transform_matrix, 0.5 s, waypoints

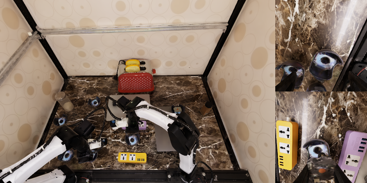R 222 -16 105, -13 22 -97, 99 5 -12, 41. L 132 204 89, 5 -6 -100, -99 -16 -4, 92. Camera -110 -72 903, 61 0 -79, -4 -100 -3
right matrix: -0.020 0.991 -0.131 0.222 0.974 0.049 0.223 -0.016 0.227 -0.123 -0.966 0.105; gripper: 0.041
left matrix: 0.161 -0.986 0.046 0.132 -0.985 -0.164 -0.061 0.204 0.068 -0.036 -0.997 0.089; gripper: 0.092

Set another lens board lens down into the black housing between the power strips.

right matrix: -0.213 0.977 -0.013 0.207 0.976 0.213 0.040 -0.032 0.042 -0.004 -0.999 0.092; gripper: 0.031
left matrix: 0.172 -0.985 -0.016 0.121 -0.985 -0.172 0.014 0.218 -0.016 0.013 -1.000 0.083; gripper: 0.093
